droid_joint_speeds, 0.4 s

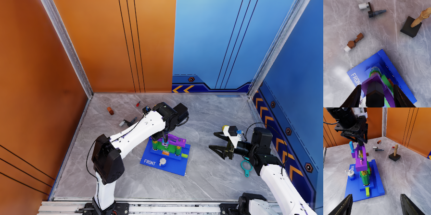R joints -6 54 30 -10 -65 -30, 248 -181 204, 46 85 -24, 88 -47 -1, 68. L joints -47 110 107 -84 -29 -87, 307 89 191, 39 31 -87, 65 -76 2, 50. Camera -135 49 872, 66 1 -75, 1 -100 -1

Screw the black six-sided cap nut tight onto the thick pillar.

[0.00, 0.00, 0.00, 0.00, 0.00, 0.00, 0.26, 0.00, 0.00, 0.00, 0.00, 0.01, 0.01, 0.45]
